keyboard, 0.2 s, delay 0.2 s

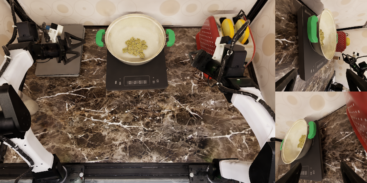R 237 654 433, -31 54 78, 81 58 -8, 73. L -244 655 482, 81 43 41, 48 -88 -1, 92. Camera 847, -1 92 40, 100 1 0

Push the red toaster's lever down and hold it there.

R> d15 r1 s15 i1 e3 l4 x14 L> r1
